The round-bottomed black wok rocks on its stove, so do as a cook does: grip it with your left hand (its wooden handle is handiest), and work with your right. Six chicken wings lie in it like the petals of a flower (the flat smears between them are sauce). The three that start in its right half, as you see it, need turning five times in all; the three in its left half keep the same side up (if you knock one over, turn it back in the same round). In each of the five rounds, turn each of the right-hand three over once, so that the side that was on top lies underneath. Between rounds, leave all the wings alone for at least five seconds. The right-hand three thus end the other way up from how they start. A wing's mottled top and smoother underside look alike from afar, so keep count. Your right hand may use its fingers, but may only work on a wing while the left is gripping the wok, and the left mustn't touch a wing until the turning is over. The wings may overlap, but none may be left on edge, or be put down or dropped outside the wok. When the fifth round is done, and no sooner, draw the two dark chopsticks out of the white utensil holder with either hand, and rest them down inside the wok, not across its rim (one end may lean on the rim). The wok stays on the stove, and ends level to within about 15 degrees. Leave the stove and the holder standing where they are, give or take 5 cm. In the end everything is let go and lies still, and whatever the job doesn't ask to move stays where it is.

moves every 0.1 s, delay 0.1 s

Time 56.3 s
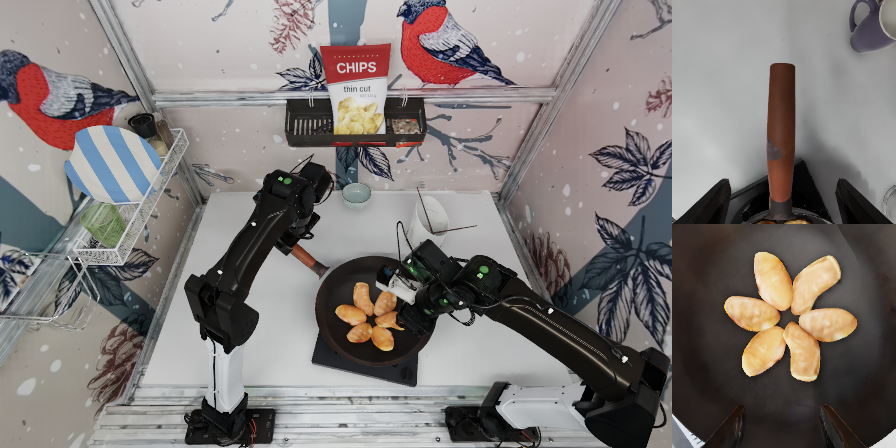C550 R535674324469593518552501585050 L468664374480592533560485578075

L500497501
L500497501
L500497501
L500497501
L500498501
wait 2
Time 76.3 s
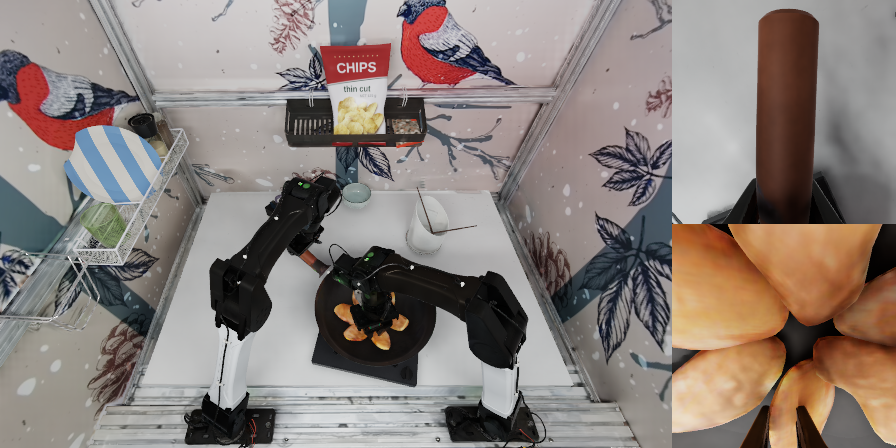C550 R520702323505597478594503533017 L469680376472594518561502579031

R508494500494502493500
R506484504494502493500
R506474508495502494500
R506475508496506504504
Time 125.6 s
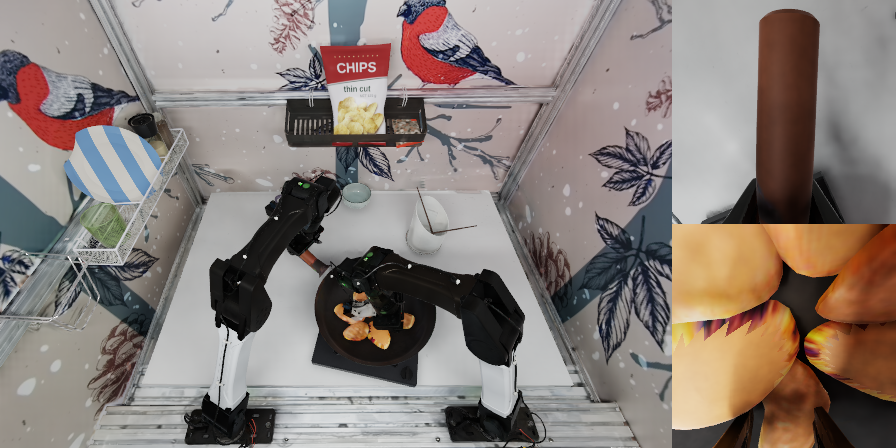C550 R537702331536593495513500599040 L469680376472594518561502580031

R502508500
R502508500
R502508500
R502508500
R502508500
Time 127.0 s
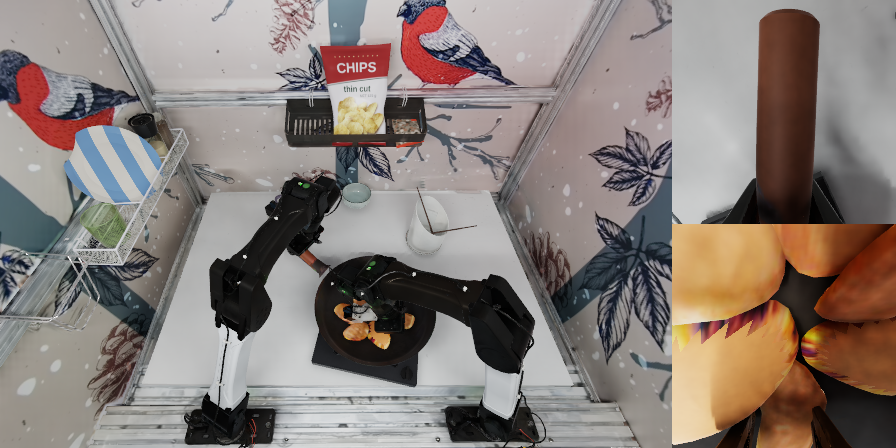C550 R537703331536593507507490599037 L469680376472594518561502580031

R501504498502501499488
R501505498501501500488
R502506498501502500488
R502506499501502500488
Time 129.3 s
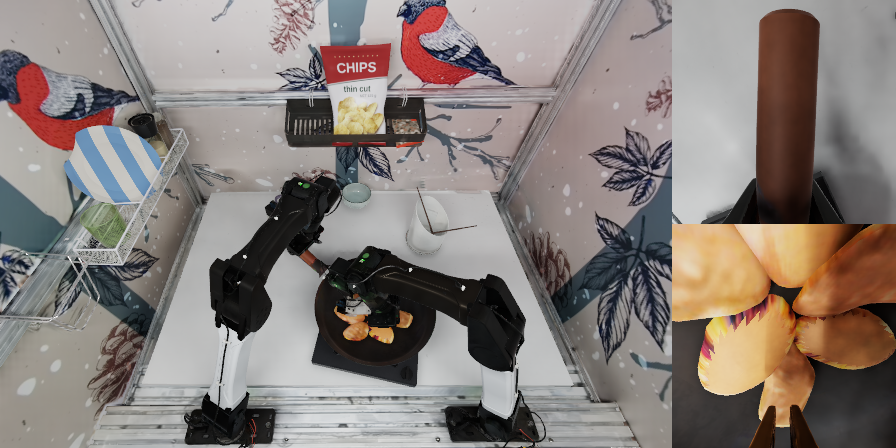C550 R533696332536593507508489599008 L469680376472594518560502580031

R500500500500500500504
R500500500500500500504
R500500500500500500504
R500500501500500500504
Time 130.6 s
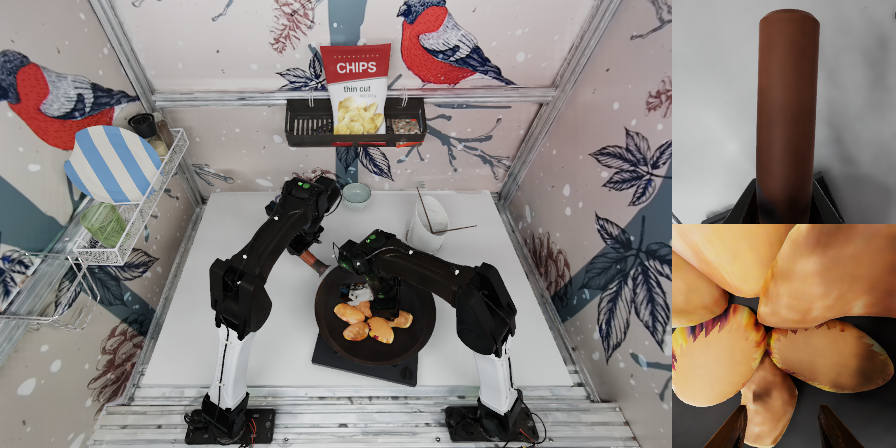C550 R534699338530595492516504599049 L469680376472594518560502580031

R498497497
R499498499
R500498500
R500498500
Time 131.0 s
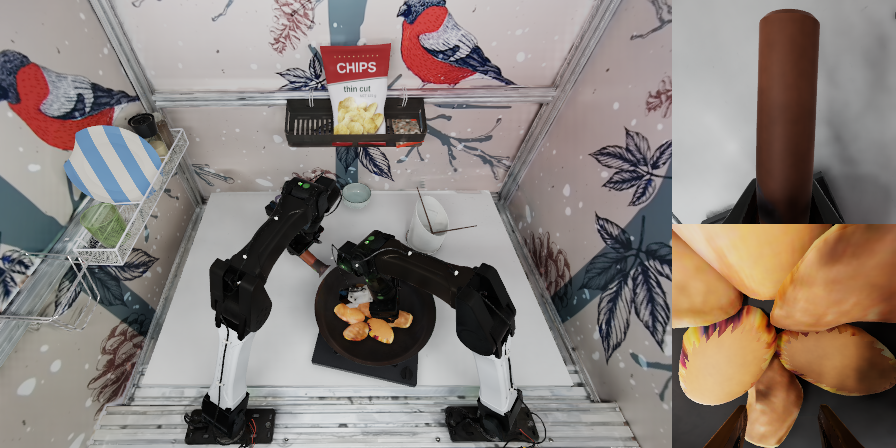C550 R534699337530595491514505599049 L469680376472594518560502580031

R500498500
R500498500
R500498500
R500498501
R500498501
R500498500
R500498500
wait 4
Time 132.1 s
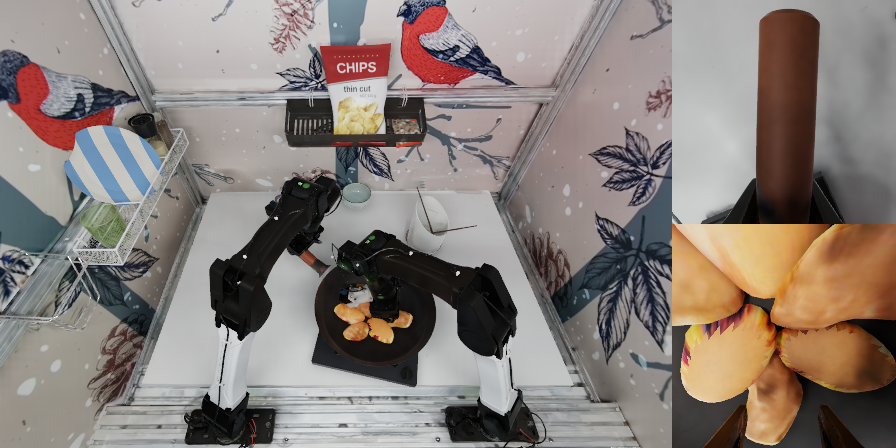C550 R534699337530595491513505599049 L469680376472594518560502580031

hold
R503498498498505498494
R506496497496510497494
R506498497497510497500
R506503498497508498500
R508512498497505498500
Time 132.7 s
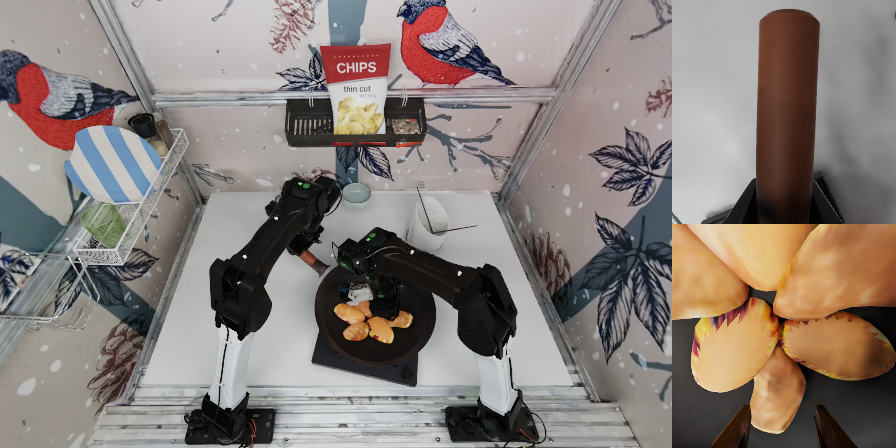C550 R534697336530595490517505598043 L469680376472594518560502580031

R510517498497504498500
R511520499498504498500
R509518501499503500500
R506515503500503501500
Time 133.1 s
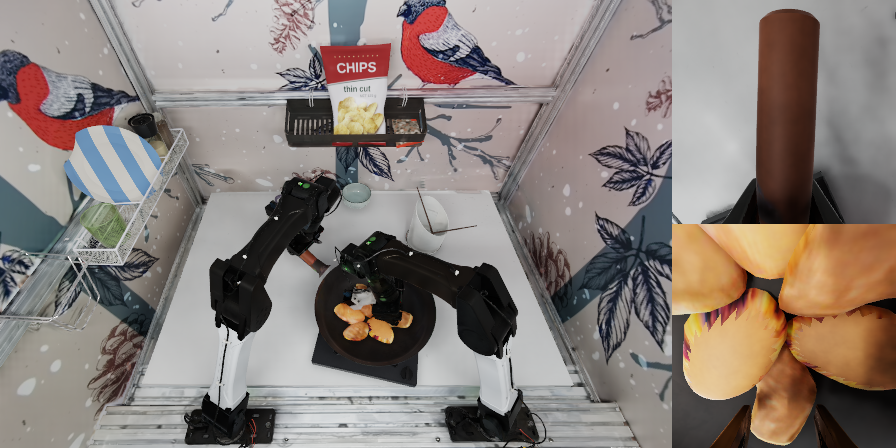C550 R536699334532594486519508598043 L469680376472594518560502580031

R505513504501503501500
R504510505
R504509505
R503508504
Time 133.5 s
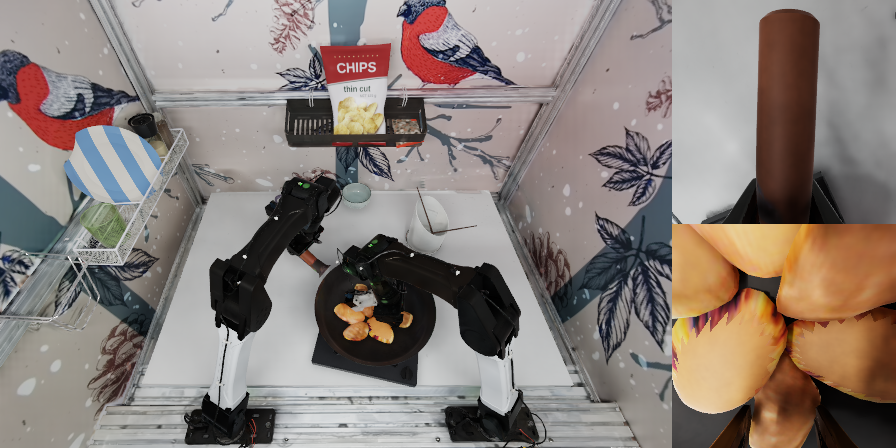C550 R537702334532594486520508598043 L469680376472594518560502580031

R503508504
R503508504
R503508504
R503507504
R502507504
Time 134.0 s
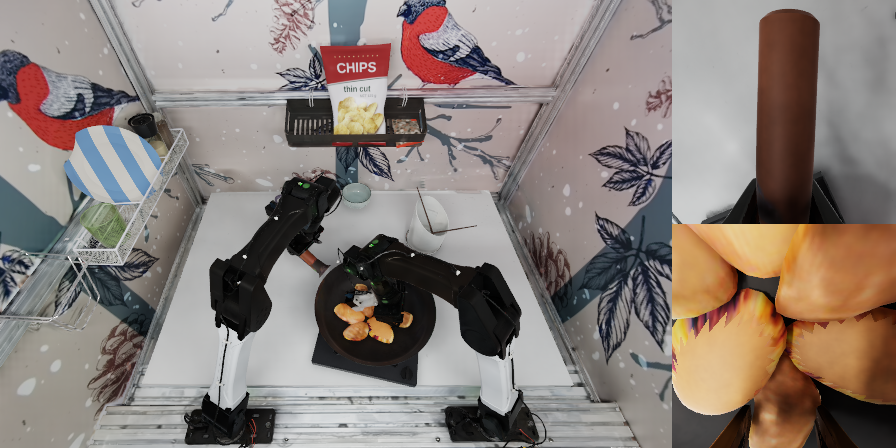C550 R537702334531594486521508598043 L469680376472594518560502580031

R502506503
R502506503
R502506503
R502505503
R501505503
R501505503
R501505503
R502505503
R502505503
R502505503
R501505503
R502506502501500499494
R503508501501500499494
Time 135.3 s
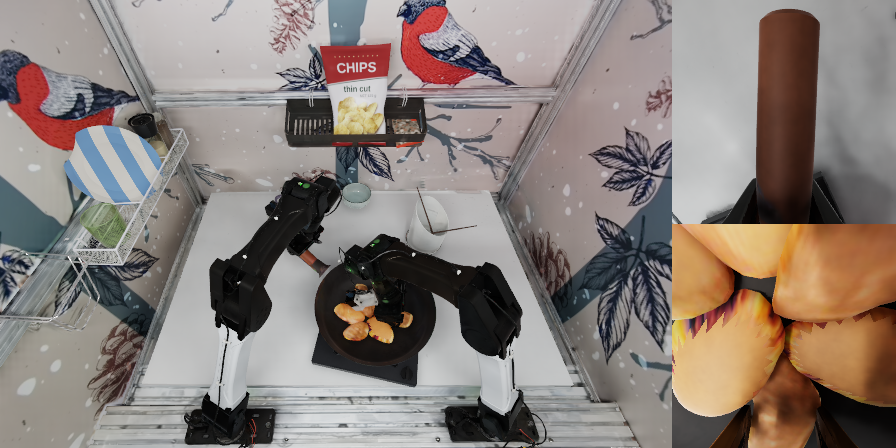C550 R537702334530594485522509597043 L469680376472594518560502580031

R502508501500500499493
R502508502500500498504
R503508502
R503507502
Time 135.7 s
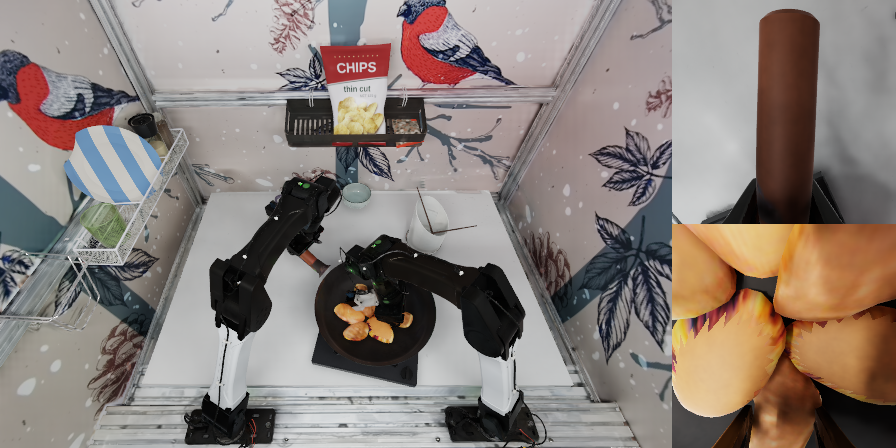C550 R537702334529595486522508597041 L469680376472594518560502580031

R503508502
R503508502
R502508502
R503508502
R503508502
R503508501
R503508502
R503508502
R503508502
R501505501
R499502500
R500502500499500497504
R500502500
R500503501500500497504
R500503501500499497500
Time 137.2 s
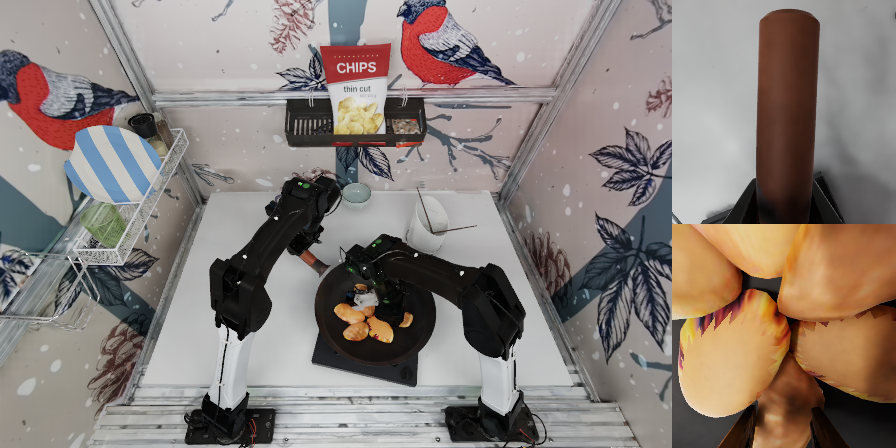C550 R537702333528595485522509597036 L469680376472594518560502580031

R501504501500499497504
R501504502501499497500
R501504502501499497500
R501504502501499496500
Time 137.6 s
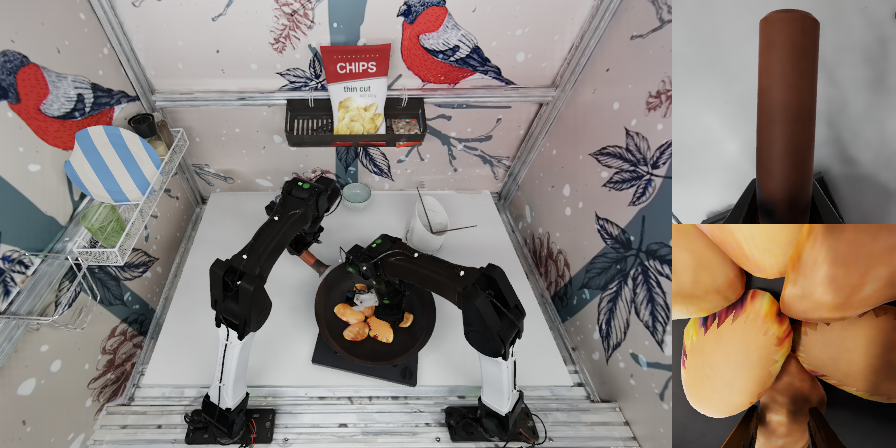C550 R537702333527595485522509597033 L469680376472594518560502580031

R501504502501499497500
R501504502501499497500
R501504502501499497500
R501504502501499496500
R501504502501499496500
R498499499510495497514
R494493495519490497508
R496494496518491497500
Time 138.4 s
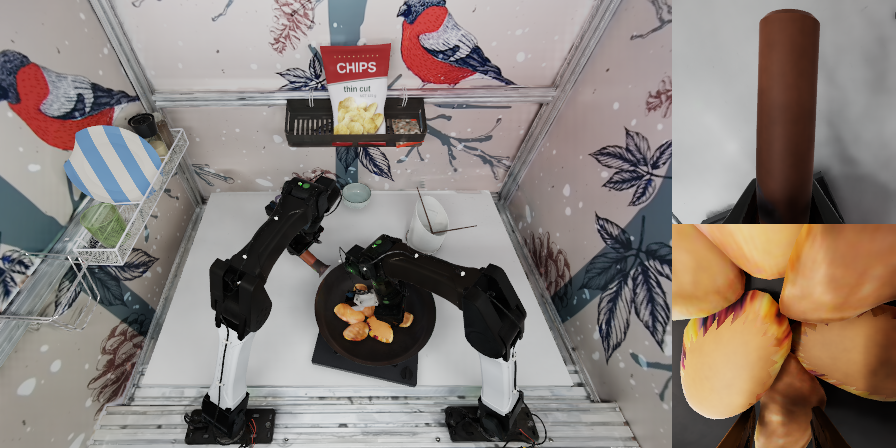C550 R537702333528595489521505598040 L469680376472594518560502580031

R496494499512494498500
R499497501506498499500
R500500501504499500500
R502502499
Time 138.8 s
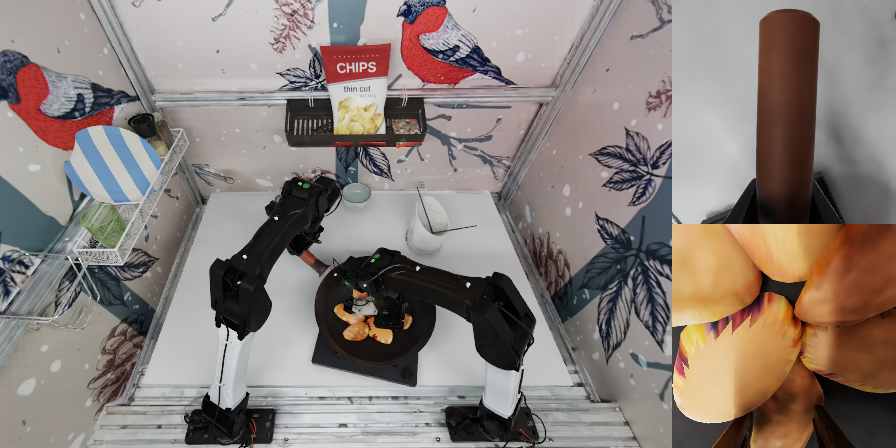C550 R536702332531595501515494599041 L469680376472594518560502580031

R502503499
R502504498
R503505498
R503505497
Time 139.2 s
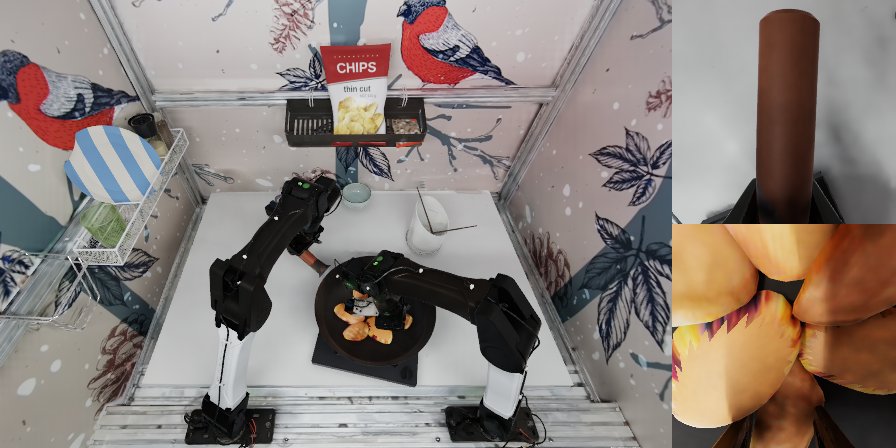C550 R537703332529596503515492599041 L469680376472594518560502580031

R502504497
R502504497499499497500
R502504497498499497500
R502504497498499497500
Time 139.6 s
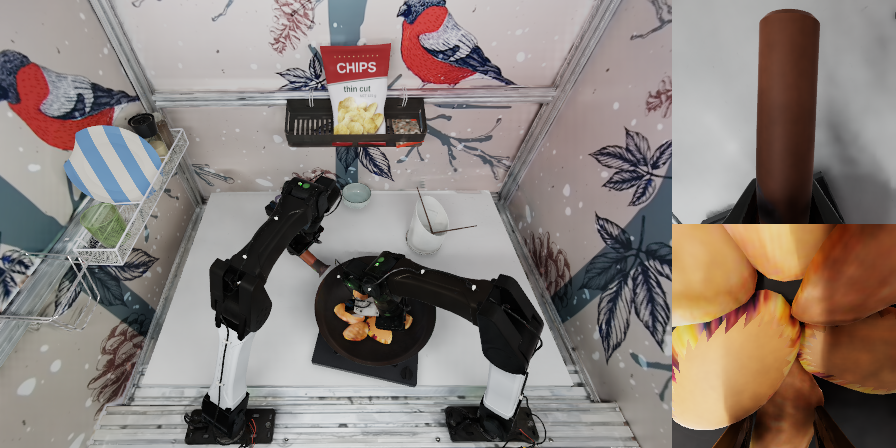C550 R537703332528596504515491598041 L469680376472594518560502580031

R502504497498499497500
R502503497498499497500
R502503497498499497500
R502503497498499497500
R502503497498500497500
R502503497
R502503497
R502503497
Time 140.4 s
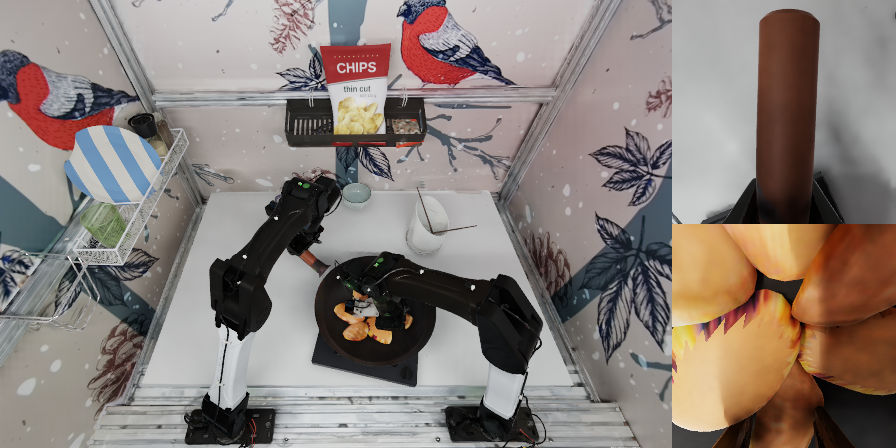C550 R537703333529596505514491599041 L469680376472594518560502580031

R501501498498500498494
R501500500498500498494
R501500500498500498493
R501501500498500498495
hold
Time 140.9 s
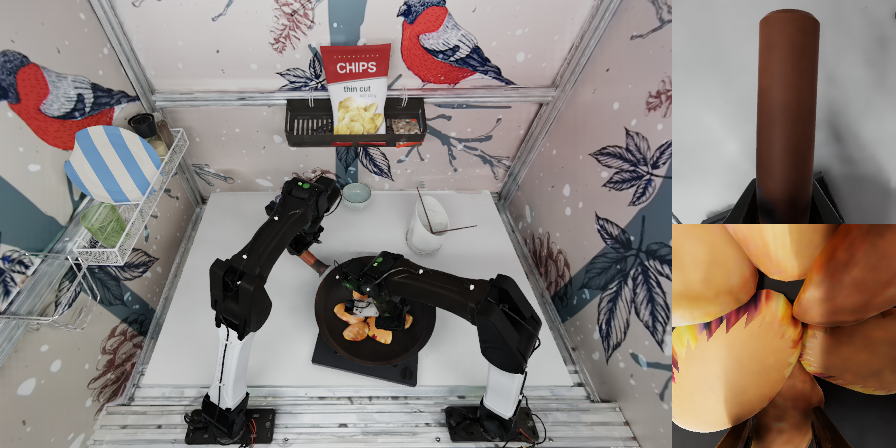C550 R537703332529595504514491599037 L469680376472594518560502580031

R501501500
R502501500499500499506
R502501500
R501501500
R501501500
R501501500
R502501500
R502501500
R501501500
R502501500
R500499501499500499504
R499496501
R499497501
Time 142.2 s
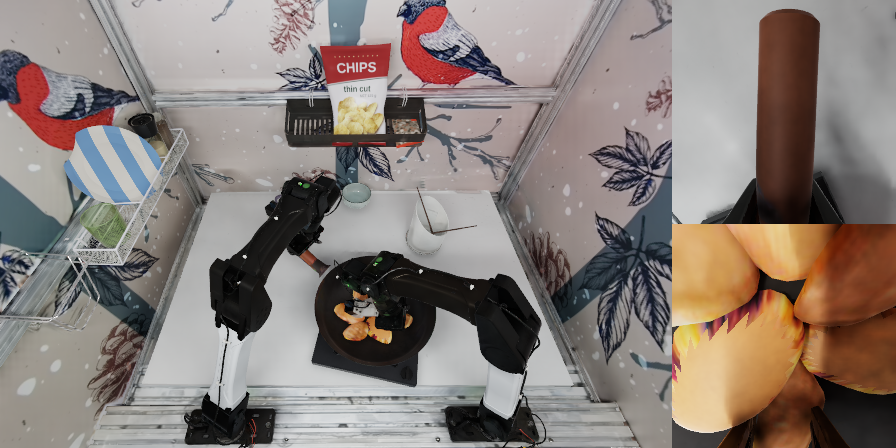C550 R537703332530595504514491599036 L469680376472594518560502580031

R500498501499500499504
R500498502
R500498502
R500499502500500499504
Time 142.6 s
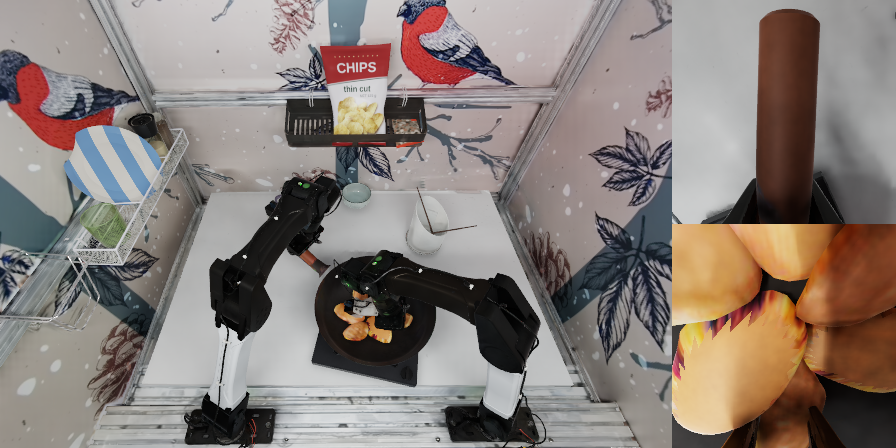C550 R537703332530595503514492599033 L469680376472594518560502580031

R500499502
R500499502
hold
hold
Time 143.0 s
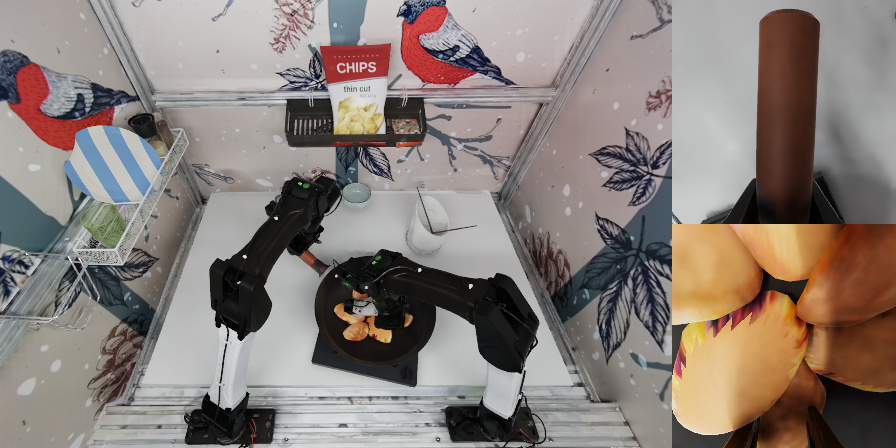C550 R536702332530595503514493599031 L469680376472594518560502580031

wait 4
R499497504501500500504
R498495506
R499495506
R499496506501500500504
R499497506
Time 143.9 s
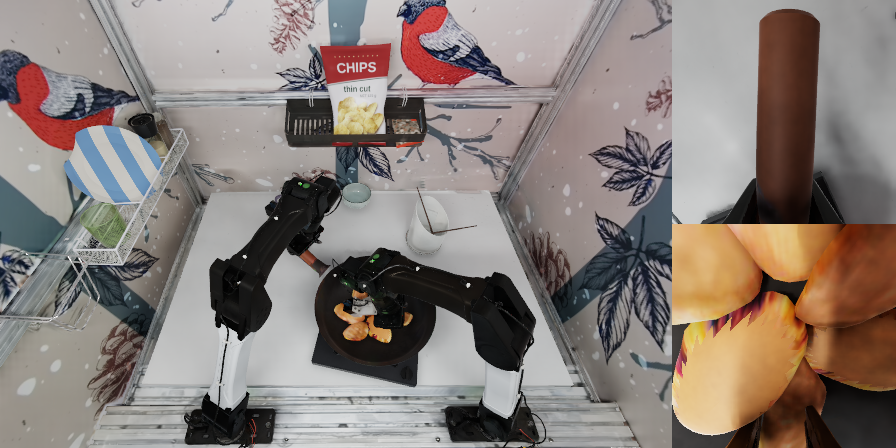C550 R536702332531595502514494599029 L469680376472594518560502580031

R499497505
R500497505502500501504
R500497505
R500497505
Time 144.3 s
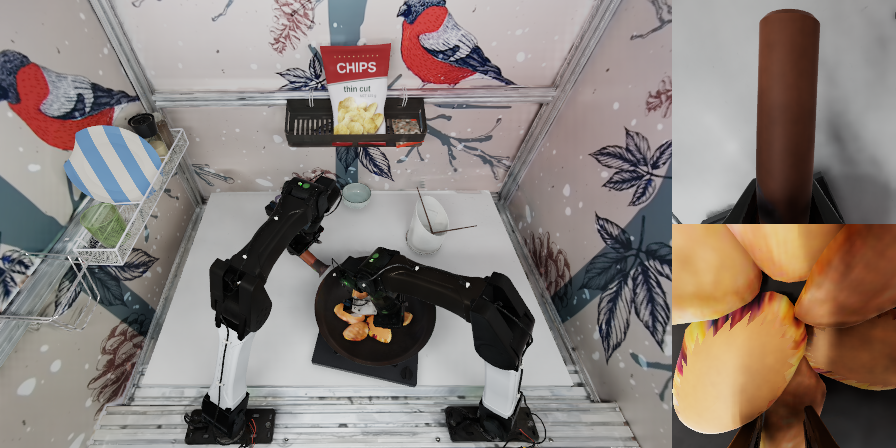C550 R536702332532595501514494599027 L469680376472594518560502580031

R500498505
R500498505
R500498504
R499498504
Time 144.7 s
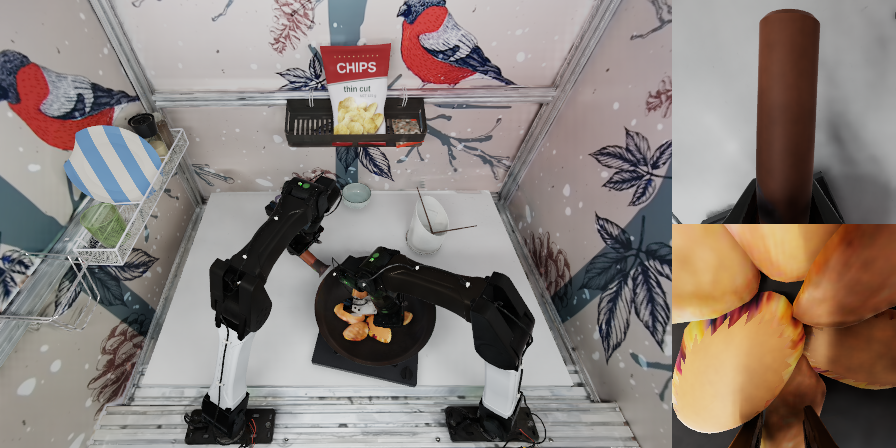C550 R536701333531595502514494599027 L469680376472594518560502580031

R499499503
R499499503
R500499502
R499499502
R499499502
R499499502
R499499502
R499499502
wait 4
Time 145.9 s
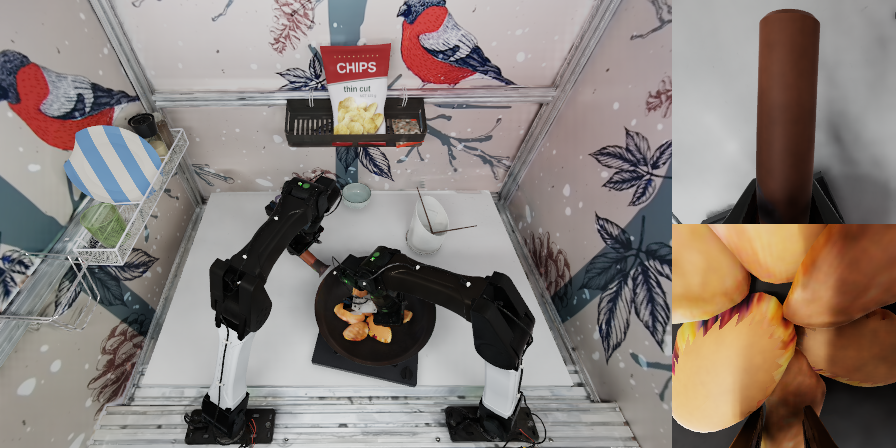C550 R536701334531595503514493599026 L469680376472594518560502580031

R500499499500500501504
hold
R500499498
R500500498
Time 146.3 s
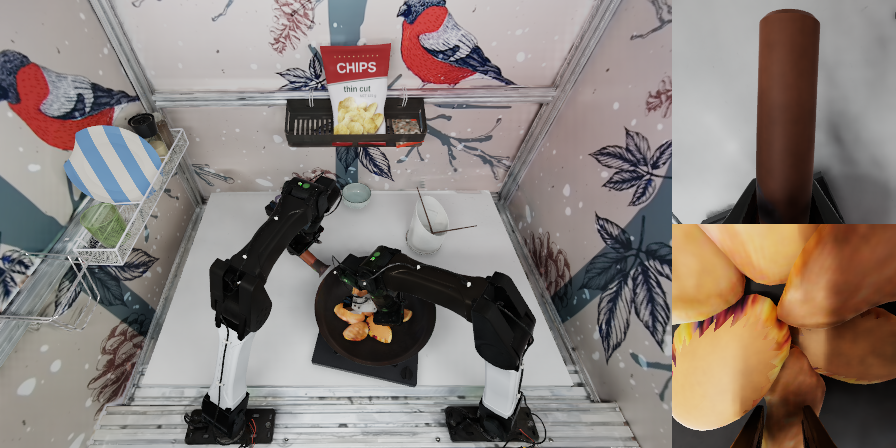C550 R536701334531595504514491599025 L469680376472594518560502580031

R501501497498500500504
R501502497
R501502497
R501502497
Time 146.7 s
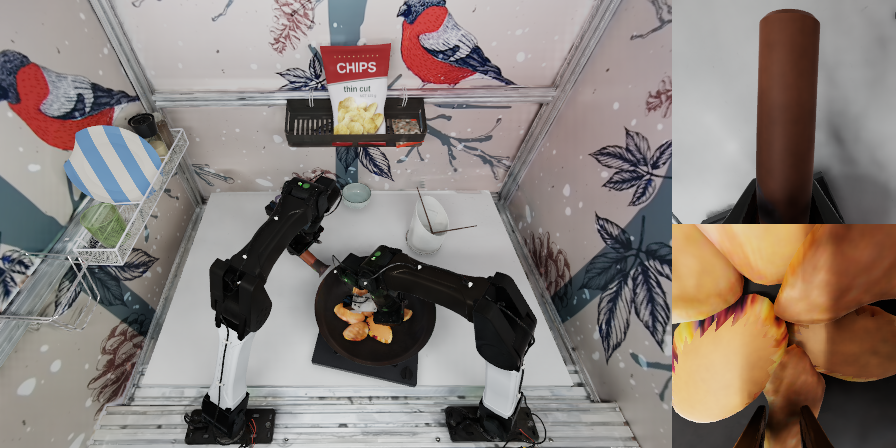C550 R536701334530595504514491599022 L469680376472594518560502580031

R501502497
R503498496
R505493496
R508486497
R511479497
R509477496494506503500
R505477493489511507500
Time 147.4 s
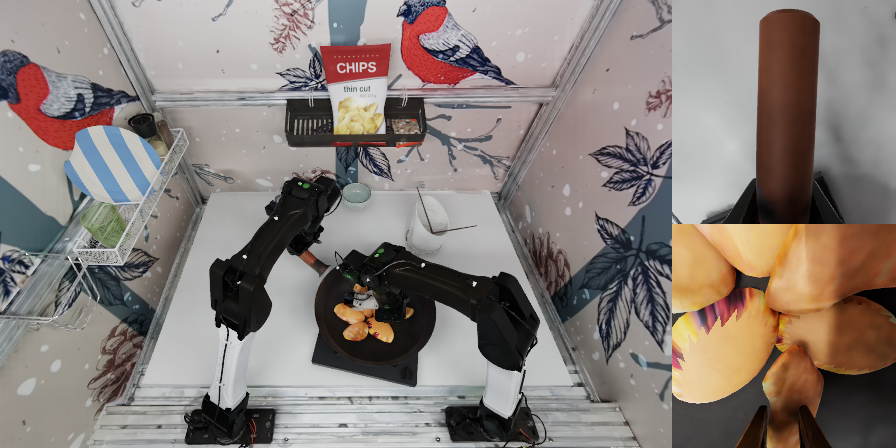C550 R537699336529596504515491598020 L469680376472594518560502580031

R498479488482516512500
R492482481478519515500
R485487475473521516500
R480493471470523517514
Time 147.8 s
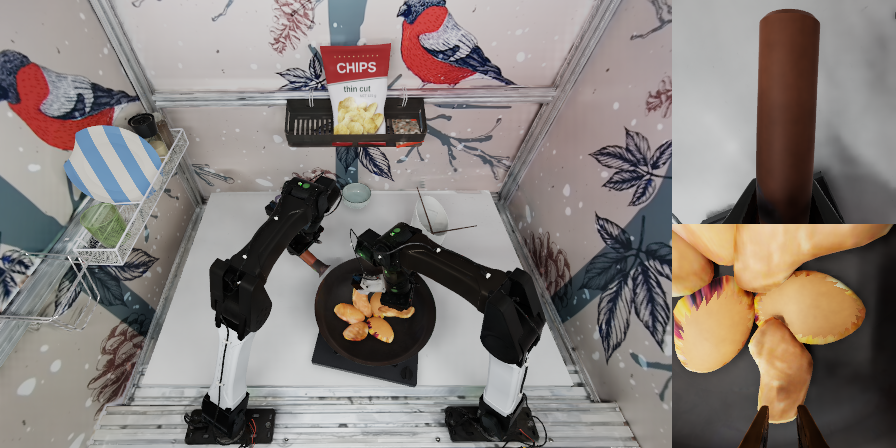C550 R538693338517598491531503595019 L469680376472594518560502580031

R477497469468524517500
R500500500500500500493
R500500500500500500488
R499499500502498499493
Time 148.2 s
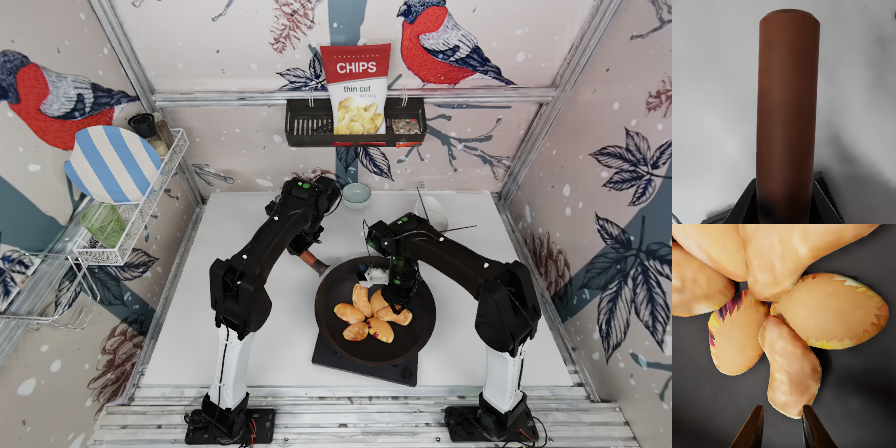C550 R538694337505597475545520587022 L469680376472594518560502580031

R495497493498499502500
R495496490497499502500
R495496490497499502500
R495496490497499501500
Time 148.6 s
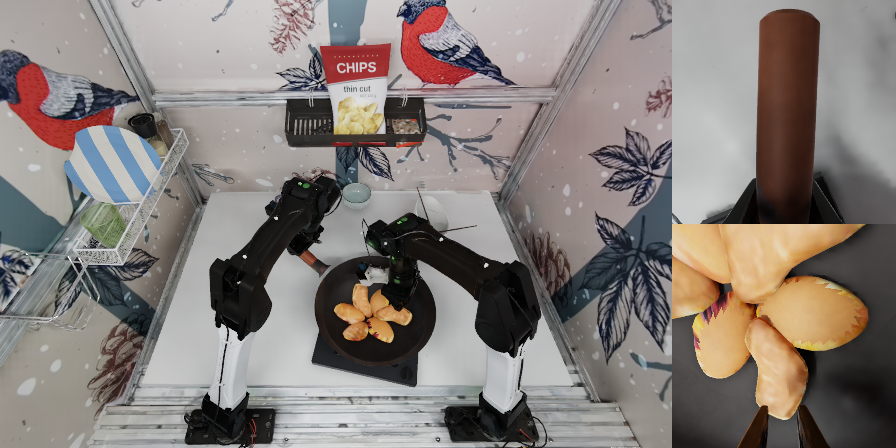C550 R538695339506597477545517588019 L469680376472594518560502580031

R487493487508489496528
R480491485518480490528
R477499485527473484515
R480508492532471481500
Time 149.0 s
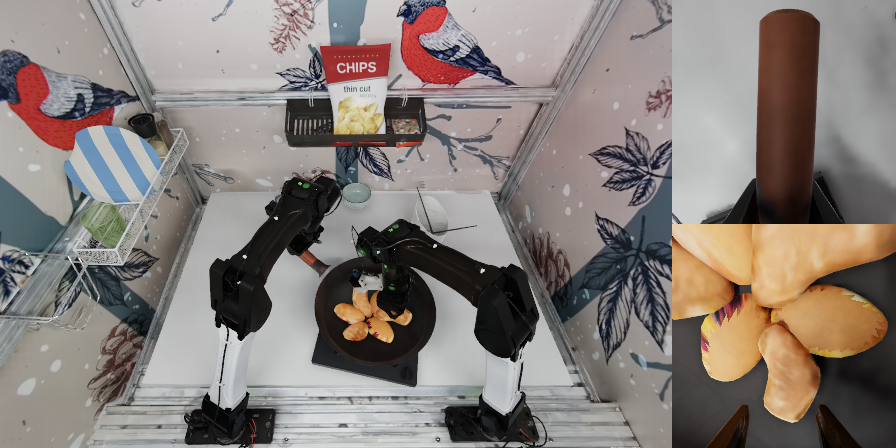C550 R534695335515598486533508594046 L469680376472594518560502580031

R492508503525482485500
R498503511518492492500
R499496514511499498500
R500497509507501499500
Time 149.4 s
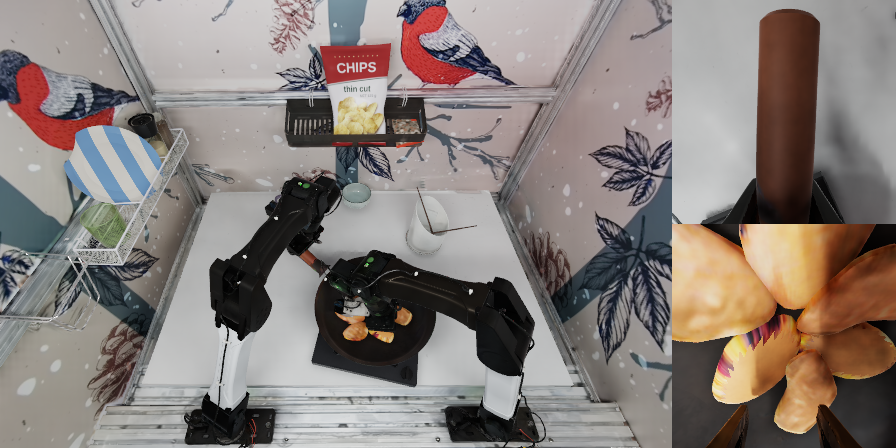C550 R530698332528596509511487599047 L469680376472594518560502580031

R501497504504502500500
R501497502503502500500
R500498501
R500498500
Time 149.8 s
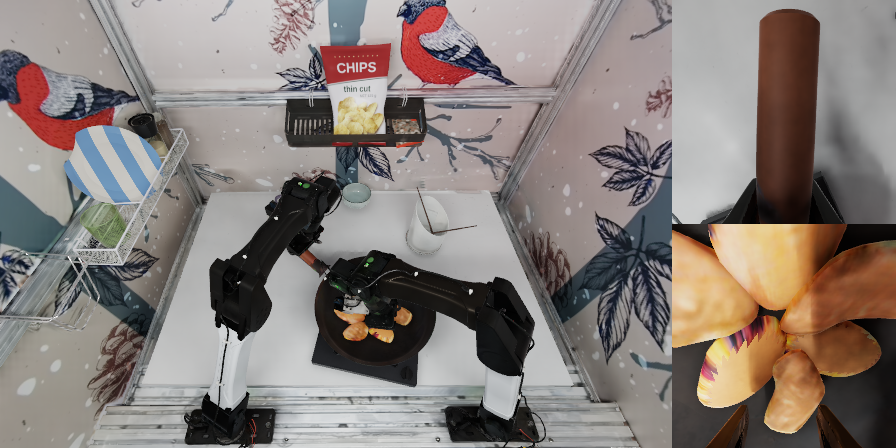C550 R530697334529595514511482598047 L469680376472594518560502580031

R500498499
hold
hold
hold
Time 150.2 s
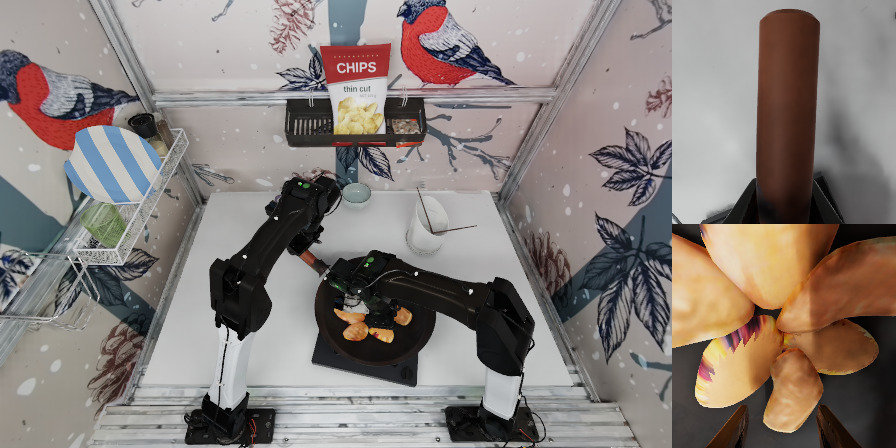C550 R531697334529595515512481597047 L469680376472594518560502580031

hold
hold
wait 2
R505503501500504499494
R511505503500509498494
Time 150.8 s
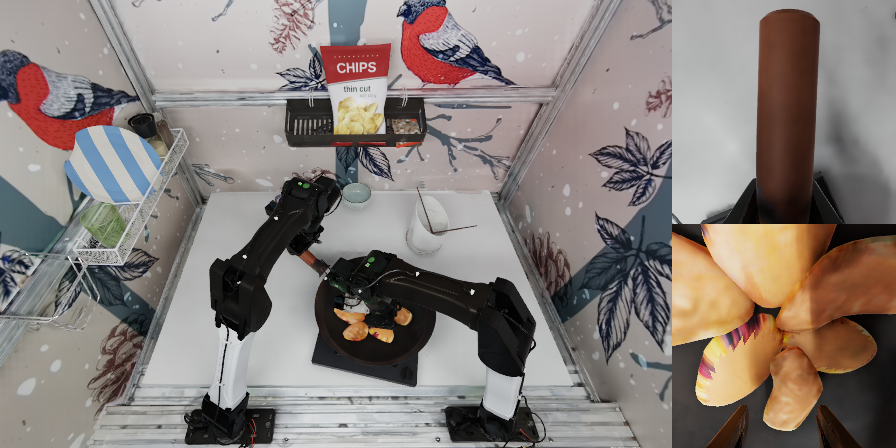C550 R531697334529595515512481597046 L469680376472594518560502580031

R510506503500508498494
R508505503500506499500
R506507501500503499500
R505510501
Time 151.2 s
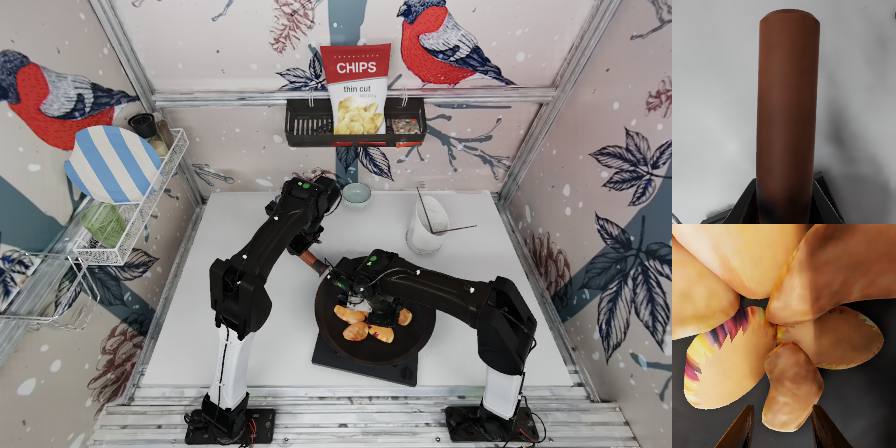C550 R533698334531594513518481596039 L469680376472594518560502580031

R505511502
R504511504
R503510505
R502509505
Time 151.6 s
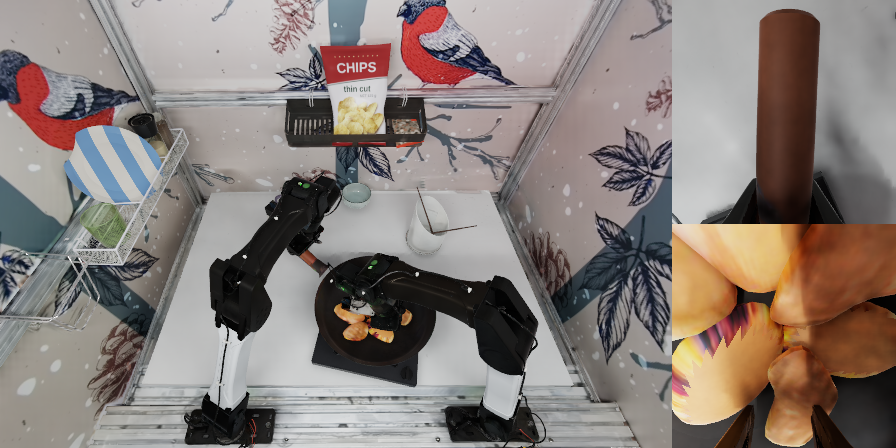C550 R535701334532594512519481596039 L469680376472594518560502580031

R502510504
R503511504
R503510503
R502509503
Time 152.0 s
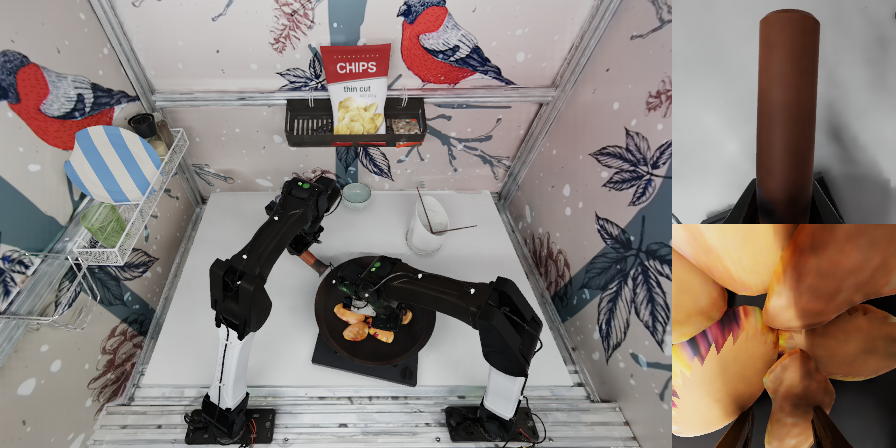C550 R536703334530594514520479596039 L469680376472594518560502580031

R502509502
R502508502
R502508502
R502508502
R502508501
R502508500
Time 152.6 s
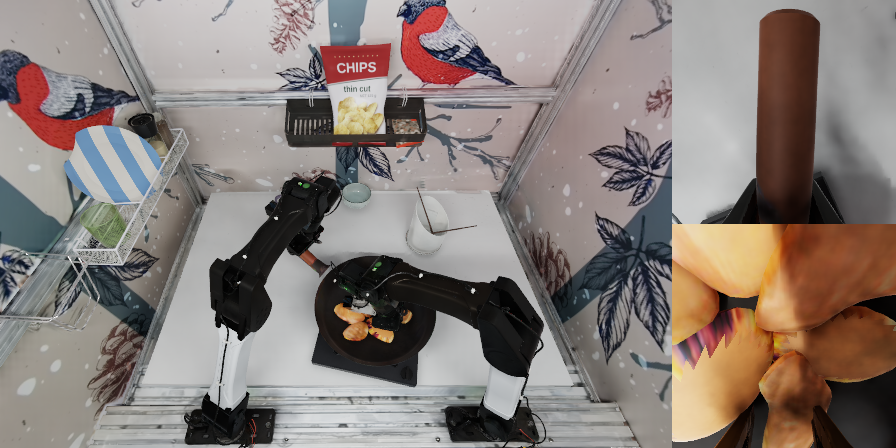C550 R536703335530594515520479596039 L469680376472594518560502580031

R502507499
R501506499
R501506499
R501506499
